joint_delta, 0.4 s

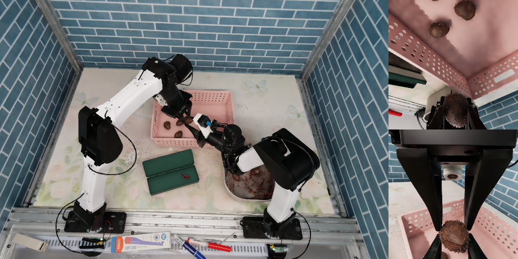R joints 34 105 31 73 -20 -13, 335 -7 152, 58 81 -2, 80 -57 21, 29. L joints -34 122 122 -79 17 -90, 343 11 173, -2 -34 -94, 81 -56 18, 28. Camera -143 -18 877, 53 -1 -85, 3 -100 2

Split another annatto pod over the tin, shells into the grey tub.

R501500499500496500492 L505501519472500511494
